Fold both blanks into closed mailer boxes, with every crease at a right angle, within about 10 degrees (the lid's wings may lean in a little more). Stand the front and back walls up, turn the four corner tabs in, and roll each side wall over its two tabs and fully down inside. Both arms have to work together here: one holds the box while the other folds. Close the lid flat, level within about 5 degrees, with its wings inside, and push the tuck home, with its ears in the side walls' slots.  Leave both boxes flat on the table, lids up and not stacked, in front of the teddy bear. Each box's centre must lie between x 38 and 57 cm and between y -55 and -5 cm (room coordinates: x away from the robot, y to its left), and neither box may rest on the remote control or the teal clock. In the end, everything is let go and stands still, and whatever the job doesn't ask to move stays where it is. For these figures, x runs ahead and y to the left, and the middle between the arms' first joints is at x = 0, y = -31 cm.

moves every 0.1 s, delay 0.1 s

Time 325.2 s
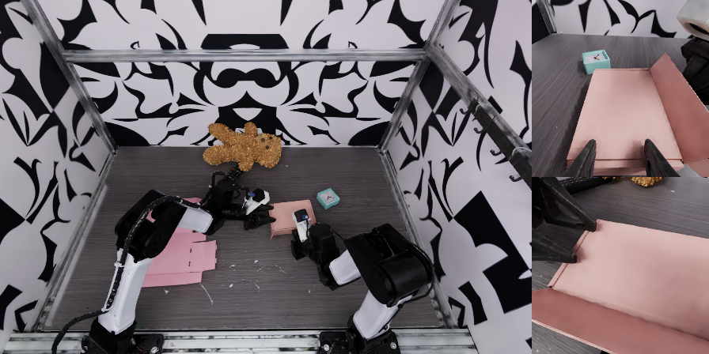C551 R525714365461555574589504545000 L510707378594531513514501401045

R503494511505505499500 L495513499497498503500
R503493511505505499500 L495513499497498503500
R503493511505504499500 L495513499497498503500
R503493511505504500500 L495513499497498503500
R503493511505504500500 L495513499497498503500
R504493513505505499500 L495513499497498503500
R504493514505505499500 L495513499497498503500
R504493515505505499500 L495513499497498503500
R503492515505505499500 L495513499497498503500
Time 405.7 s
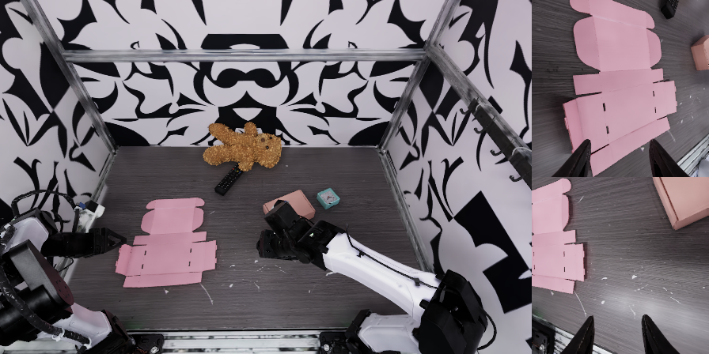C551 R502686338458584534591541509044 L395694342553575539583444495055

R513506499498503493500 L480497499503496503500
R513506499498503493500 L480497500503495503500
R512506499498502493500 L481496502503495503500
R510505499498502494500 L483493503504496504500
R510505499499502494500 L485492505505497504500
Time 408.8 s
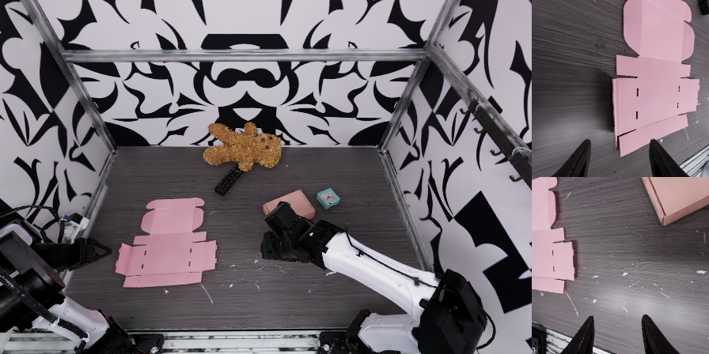C551 R505687337464587533593536507044 L385700337548579537584446506055

R501500502 L496488507506498502500
R501500502 L496490507506499501500
R501500502 L498493506505499500500
L499496504503499500500
R501500502 L500496504
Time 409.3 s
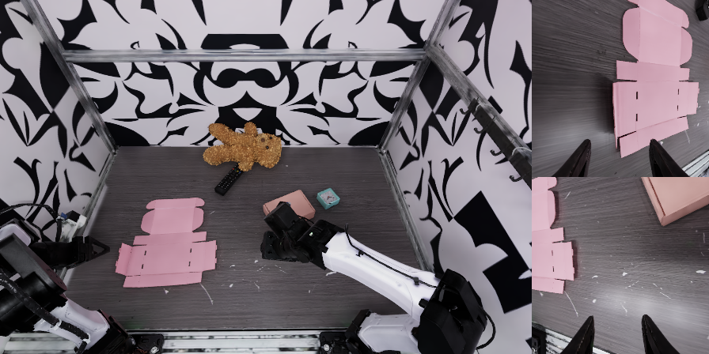C551 R505687337464587533593536507044 L384698338546579540585448506055

L500497504
L500497503
L500497503
L500497503
L504511504
L508525505503498499500
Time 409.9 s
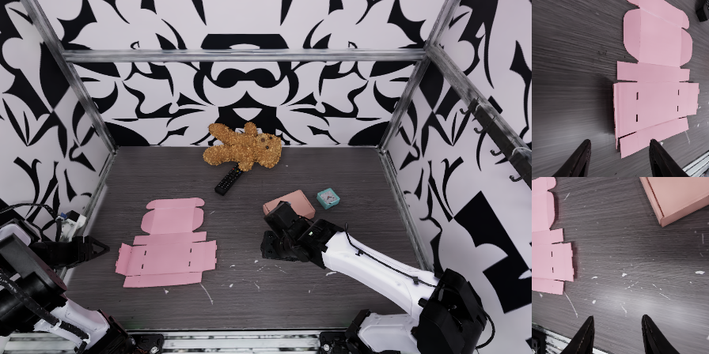C551 R505687338464587533593536507044 L384698339546579540585448506055

L511532504502498499500
L514531503501498498491
L512525506502499499491
L513523506502499499494
L513522504
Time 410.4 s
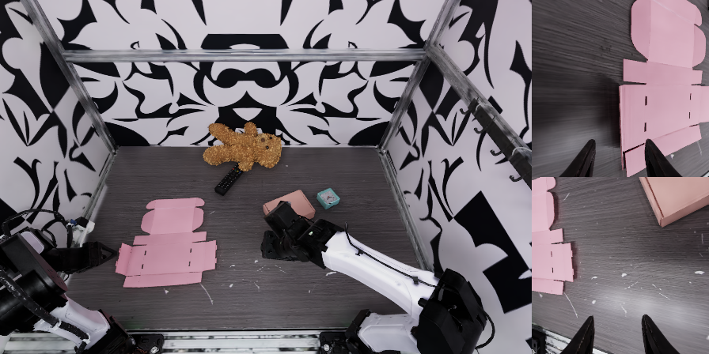C551 R505687338464587533593536506044 L388709339544579542586449507046

L512519503
L510516502
L510515502
L510515501
L511515500
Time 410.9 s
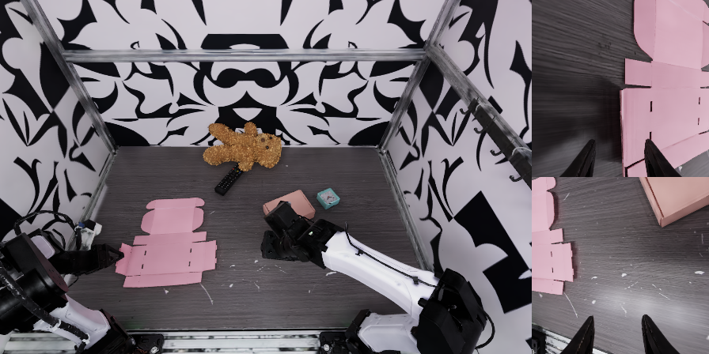C551 R505687338464587533593535507044 L390712340543579544586450507046

L511514499499500497500
L510512499499501497500
L509509499499501497500
L508508498499501497464
L508508497499500497464
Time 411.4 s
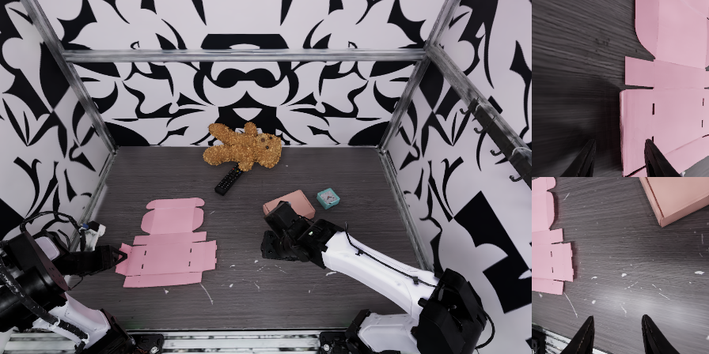C551 R505687338464587533593535507044 L391714341543579543586449507029

L508508497499500497481
L508508497499500497500
L508507497499501497500
L508507497499501497500
L509507497499501497491
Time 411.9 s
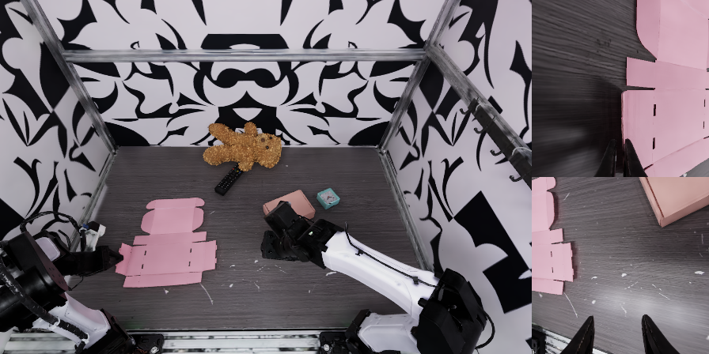C551 R505687338464587533593535507044 L391714341543579544586449507006

L508507497499501497491
L508508496498501497500
L506509496
L506509496
L506509496
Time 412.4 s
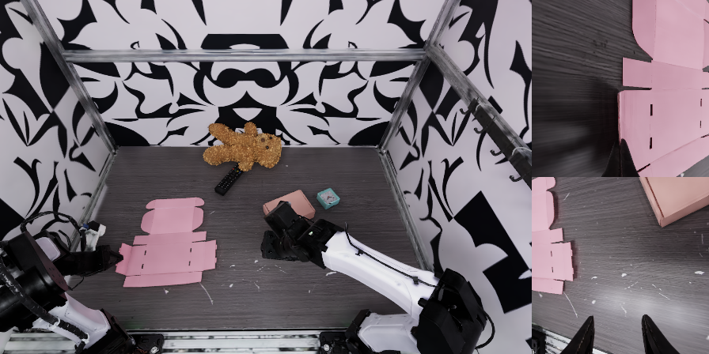C551 R505687338464587533593535507044 L392714341544578545585448507001

L506509496
L506509496
L506509496
L505508496
L505508495
L505508495
L504508495
